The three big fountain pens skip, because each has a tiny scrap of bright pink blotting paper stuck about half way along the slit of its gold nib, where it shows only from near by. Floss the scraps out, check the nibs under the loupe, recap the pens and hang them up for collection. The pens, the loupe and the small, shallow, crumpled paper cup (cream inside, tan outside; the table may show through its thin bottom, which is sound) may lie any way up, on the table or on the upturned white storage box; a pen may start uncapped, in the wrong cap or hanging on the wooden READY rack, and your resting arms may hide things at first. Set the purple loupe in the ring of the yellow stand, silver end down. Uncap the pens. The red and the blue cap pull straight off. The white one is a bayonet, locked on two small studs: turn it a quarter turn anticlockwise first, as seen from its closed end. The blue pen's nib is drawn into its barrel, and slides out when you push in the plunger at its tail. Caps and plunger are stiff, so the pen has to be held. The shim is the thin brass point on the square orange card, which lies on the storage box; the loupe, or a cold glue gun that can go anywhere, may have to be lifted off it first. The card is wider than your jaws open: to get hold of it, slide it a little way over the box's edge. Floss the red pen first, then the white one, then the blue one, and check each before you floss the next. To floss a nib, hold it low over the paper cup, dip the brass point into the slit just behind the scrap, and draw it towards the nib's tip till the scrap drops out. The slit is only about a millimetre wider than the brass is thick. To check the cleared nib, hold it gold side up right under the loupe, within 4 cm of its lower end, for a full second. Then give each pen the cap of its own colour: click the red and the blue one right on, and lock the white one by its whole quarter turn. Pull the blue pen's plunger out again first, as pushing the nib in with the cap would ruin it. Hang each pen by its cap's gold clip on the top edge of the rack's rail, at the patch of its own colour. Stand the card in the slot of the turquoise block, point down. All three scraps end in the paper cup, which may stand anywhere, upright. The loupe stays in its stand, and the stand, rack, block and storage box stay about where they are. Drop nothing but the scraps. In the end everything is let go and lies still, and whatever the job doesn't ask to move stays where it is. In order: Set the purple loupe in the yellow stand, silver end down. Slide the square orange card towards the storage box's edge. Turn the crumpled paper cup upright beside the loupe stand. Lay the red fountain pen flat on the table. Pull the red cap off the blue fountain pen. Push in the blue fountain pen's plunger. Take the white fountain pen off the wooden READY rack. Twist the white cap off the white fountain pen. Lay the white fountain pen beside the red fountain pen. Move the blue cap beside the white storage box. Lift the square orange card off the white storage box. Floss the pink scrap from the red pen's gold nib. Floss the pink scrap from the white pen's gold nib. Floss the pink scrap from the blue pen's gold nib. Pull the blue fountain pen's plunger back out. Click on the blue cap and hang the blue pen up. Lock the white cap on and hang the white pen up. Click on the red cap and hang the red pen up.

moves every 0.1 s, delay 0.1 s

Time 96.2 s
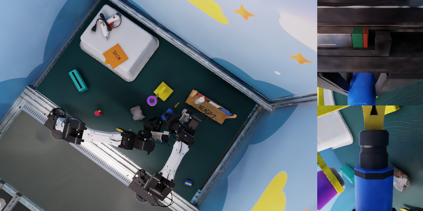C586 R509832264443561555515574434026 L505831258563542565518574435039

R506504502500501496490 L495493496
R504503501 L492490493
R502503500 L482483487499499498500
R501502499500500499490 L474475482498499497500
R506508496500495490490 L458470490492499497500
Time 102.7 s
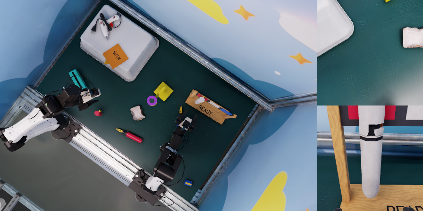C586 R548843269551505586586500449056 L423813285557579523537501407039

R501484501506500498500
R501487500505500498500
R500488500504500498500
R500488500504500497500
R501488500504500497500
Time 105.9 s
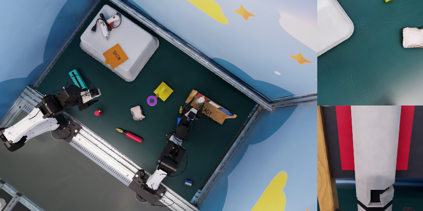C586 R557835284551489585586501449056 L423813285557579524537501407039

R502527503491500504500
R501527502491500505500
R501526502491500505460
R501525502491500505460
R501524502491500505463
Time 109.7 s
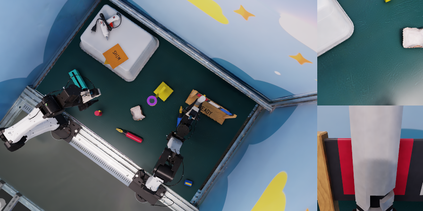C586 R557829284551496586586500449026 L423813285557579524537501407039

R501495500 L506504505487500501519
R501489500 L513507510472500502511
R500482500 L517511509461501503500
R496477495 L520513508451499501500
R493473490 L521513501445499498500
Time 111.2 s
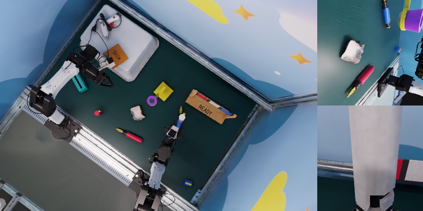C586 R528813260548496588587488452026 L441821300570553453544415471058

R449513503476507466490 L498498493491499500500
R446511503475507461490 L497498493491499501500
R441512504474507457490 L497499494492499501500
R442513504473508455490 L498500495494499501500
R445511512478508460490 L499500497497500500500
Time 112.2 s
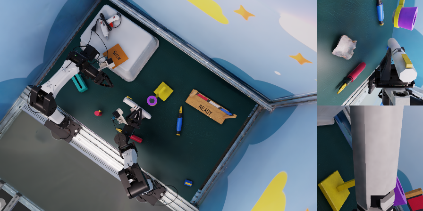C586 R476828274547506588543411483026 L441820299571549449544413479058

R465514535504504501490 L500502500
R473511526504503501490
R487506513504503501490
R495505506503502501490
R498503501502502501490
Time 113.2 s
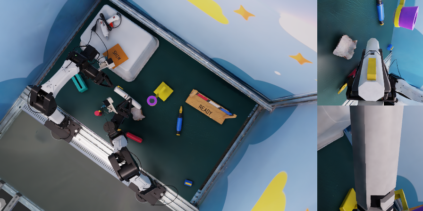C586 R464834286550504586541411480026 L441820299571549449544413478058

hold
hold
hold
hold
hold
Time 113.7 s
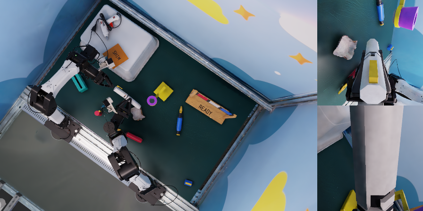C586 R463833286550503586542412478026 L441820299571549449544413478058

hold
L503502497
L507503494499501499500
L515507489499501498500
L523508484499501496500
L525507484499501496500
L524502488500499496500
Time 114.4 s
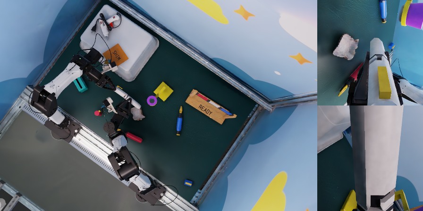C586 R463833286550503586542412478026 L444825294569548446545413479058

L518494496502498495500
L513491498502498496500
L508486500502498495500
L505485500502499496500
L503485498502499496500
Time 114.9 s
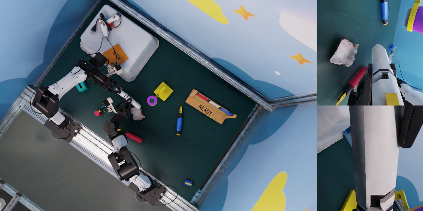C586 R463833286550503586542412478026 L449829292570548446545413480058

L503485498502500496500
L502485498502500496500
L502485497502500496500
L502486498502500497460
L502490498501500498460
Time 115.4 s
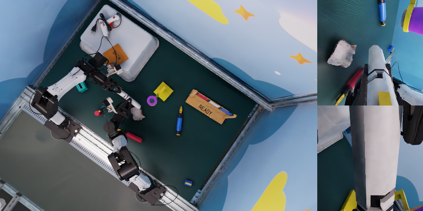C586 R463833286550503586542412478026 L449827292571547447543412480050

L501497500500500499460
L501499500499500499474
L501499500499500499475
L501499500499500499475
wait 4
L501499500489493507490
L501499500478487516490
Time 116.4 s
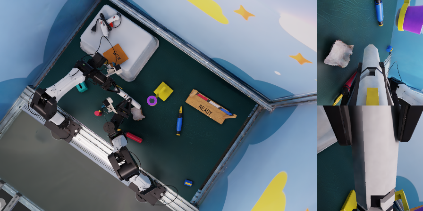C586 R463833286550503586542412478026 L450826292571547448543412480027

L501499500463477527490
L501499500452471536490
L501499500444466542490
L501499501440464545490
L501499501439463547490
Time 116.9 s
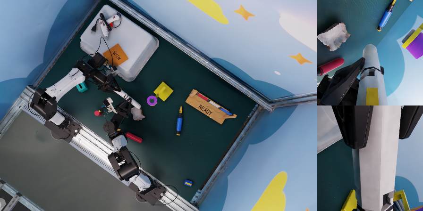C586 R463834286550503587542412479026 L450825292571546446569440540027

L501500501438463547490
L500501500448469540490
L500503500458476533490
R504503498498502499490 L499503501474485521490
R507506497497504498490 L499502502486492512490
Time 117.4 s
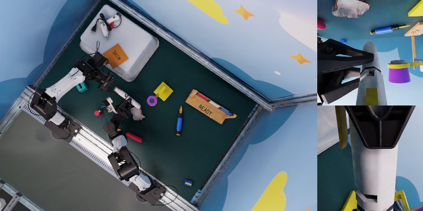C586 R463833286550502587543412478026 L451824293572544446559502580027

R510508496496505498490 L498502502494497506490
R512510495496506497490 L498501503499500503490
R512511494495506497490 L498501503
R513511494495507497490 L497501504499499503490
R513512494495507496490 L497501504498499503490
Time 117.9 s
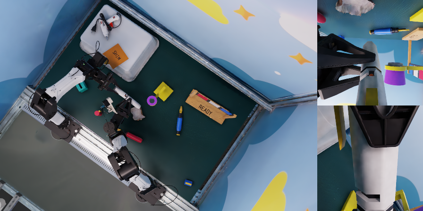C586 R463833286550502587543413477026 L451824293572544446558506581027

R513512493494507496490 L498501503498499504490
R513512493494507496490 L498501502499499503490
R513512494494507496490 L498502502500500502490
R513512494494507496490 L498502502
R513512494494507496490 L498502502
R512512494495506496490 L498502502
R510511495495504497490 L498502501
R506508498497501498490 L498502499
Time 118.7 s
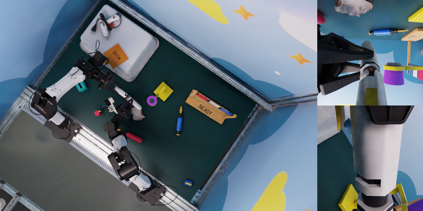C586 R466834285555503583540411477026 L451823294571545446558506581027

R501504501 L498502497
R498501503 L499501497
R497500503 L499501497
R497500503 L499501497
R498500503 L499501497
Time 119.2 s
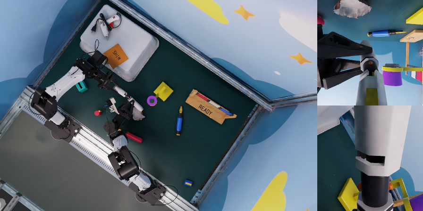C586 R467836284557505582538410478026 L451824295571546447557505582027

R498499502 L499501497
R498499502 L500501497
R498499501 L500500497
R498499501 L500500497
R498499501 L500500497
R498499501 L500501497
R498499501 L500501497
L500500497
L500500497
L500500497
L500501497
R499500500 L495498501
R500500498501498501490 L490495504
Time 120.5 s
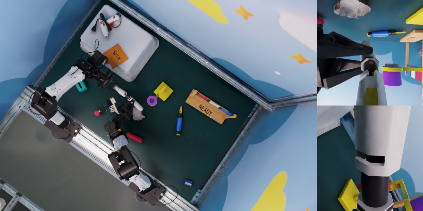C586 R467836284556504583539410478026 L450824295571546447557506582027

R502501496502496501490 L480489510498501501490
R506501493503496502490 L473483516
R509500491503498502490 L474480518
R510499492503500502490 L476481517
R507495494503501502490 L484488510503502498490
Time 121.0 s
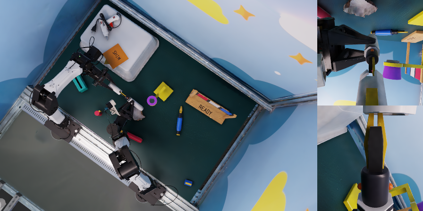C586 R467839284549505587541410482026 L444820298570544444557511581027

R503491496505502503490 L491497508504502499490
R500487497506502504490 L495504510506501500490
R500487497507502505490 L497507513507500501490
R500486497507502505490 L497507514508500501490
R500487497507502505490 L498507515509500500490
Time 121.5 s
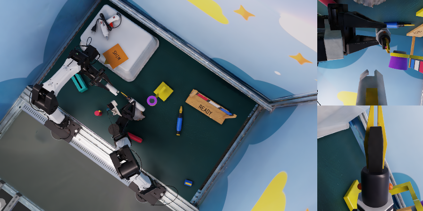C586 R468840283548506587539409484026 L441816297570540441559514579027

R500488497506502504490 L498507514508500501490
R501491498504502503490 L498507511507500501490
R501493498503502502490 L498506508505500501490
R500495499 L499504504503500501490
R499495499 L500502502
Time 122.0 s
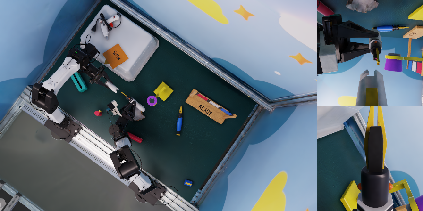C586 R469838283550503586541411479026 L441818300570544444559509580027

R498496500
R498497500
R499497501
R499497501
R500497501
R500497501
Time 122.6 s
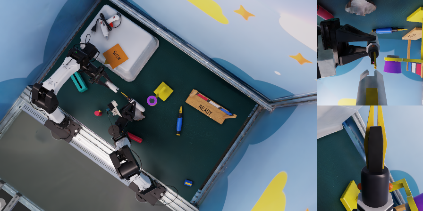C586 R469837282551503586542412478026 L441818300570545444559508580027

R500498501
hold
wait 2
R502502498500499501490 L497498501500500500490
R504503495 L493497503501501500490
R501500481502491507490 L481503501509507502490
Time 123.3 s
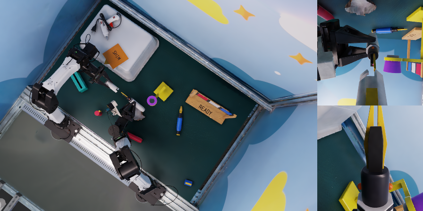C586 R469837282550502586542412478026 L441818300570545444559508580027

R496497469505483513490 L469510498518514505490
R484486455508472525490 L457523488530524508490
R470476450511463534490 L450531481539532511490
R459472447509458541490 L444535475545539512490
R455473447506456543490 L440535475548543512490
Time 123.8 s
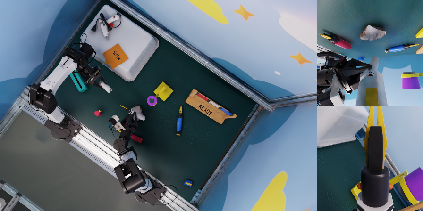C586 R468833266526506596564424488026 L430825299555563446574494567027

R460483458501462537490 L441537480549546513490
R466496467496468528490 L442540484548547514490
R475510482493478516490 L443541489547547516490
R482518490491486507490 L443540493546547517490
R489520496492492502490 L450539499541542516490
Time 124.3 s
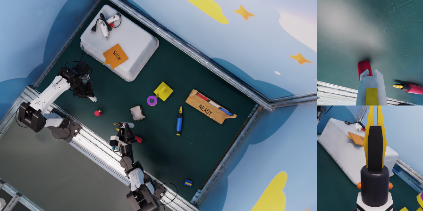C586 R457822252486501599589456513026 L408839286518593468598486513027

R494517498494496499490 L457539504536537515490
R496513498496497499490 L474535511526525510490
R498511498496498499490 L486530514518515506490
R498511498497499499490 L496522517512508502490
R499509499497499499490 L500517514510505500490
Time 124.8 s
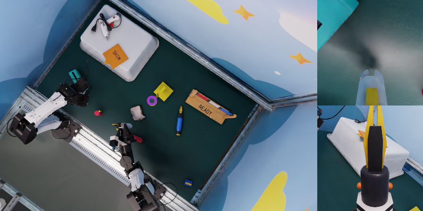C586 R455824251481504598589458519026 L395852282498600492597501476027

R500506500 L500512510507504500490
R500502500 L498509507506504501490
L498506506505504501490
L497505505504503502490
L497505503503503502490
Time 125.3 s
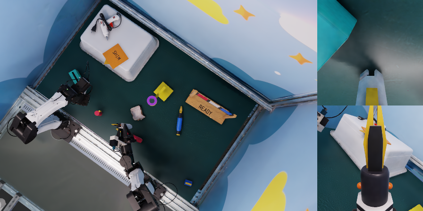C586 R455826251480506598588458520026 L396855284499600497597500475027

L496504503503503502490
L497503502503503502490
L498501502502502501490
L498501502502501501524
L498501502502500500524
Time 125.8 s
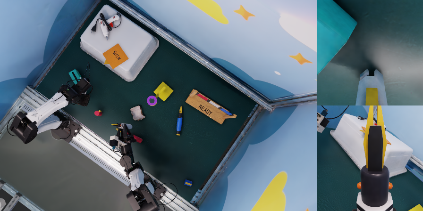C586 R455826251480507598588458521026 L395856284497600498596502472028

L498501502502500500521
hold
L502497501
L502497500
L501498499
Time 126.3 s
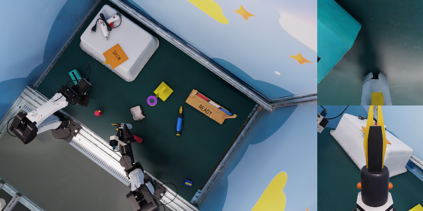C586 R455826251480507598588458521026 L395857285496600500596504472049

L501499499
L501499499
L501499499
hold
hold
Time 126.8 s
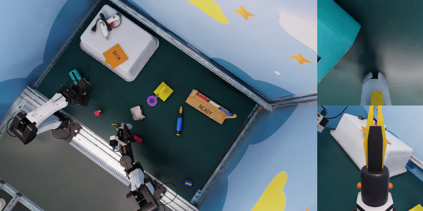C586 R455826251480507598588458521026 L395856285497600501596503472049

hold
hold
hold
R493502508 L501494500
R487504515 L501489500
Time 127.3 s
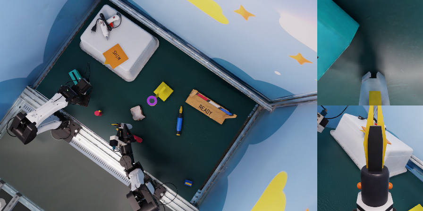C586 R455827251480507598588458521026 L395856285497600500596503472049

R475504530 L501478500
R465495542505500502490 L499471500
R468488538507501504490 L498466499498499501500
R478486527507501504490 L496465497497499502500
R490484513506502504490 L497470503486499500505
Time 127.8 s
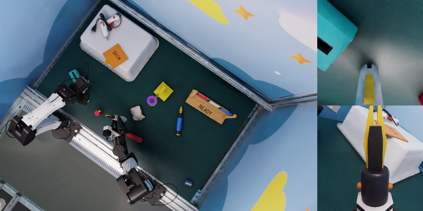C586 R445834262479513597586456524026 L397846287500600503596501472049

R496484507506502503490 L497475510477498498505
R497485504505502503490 L504483519464496492500
R497487504505501503490 L512488519457497485500
R497487504505501503490 L535490497457495479500
R498487504505501503490 L556488473461494475500
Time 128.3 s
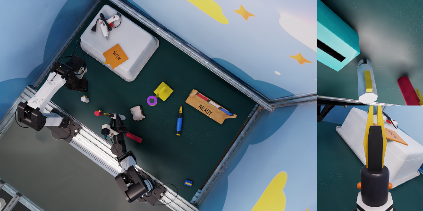C586 R444833264480511597587456523026 L399838298509596473598486484053

R498488503504501502490 L570485451465493478500
R498492502503500501490 L575483446467491482500
R499496501 L575485449467489488500
L575487453466488493500
L569493457469488496500
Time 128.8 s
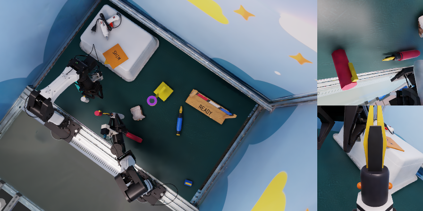C586 R443830265481506598588457520026 L423834283530575441592461497053

L563497460472489498500
L545502468479491499500
L531506475485492500500
L517507486489493501500
L508507492491495502500
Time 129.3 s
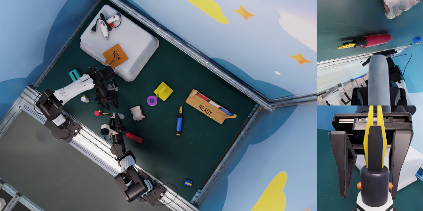C586 R443830265481506598588457520026 L442834270537559428590458512053

L504503496493496502500
L502503495494497502500
L500504495494498503500
L500504495494499503500
L499503495495499502500
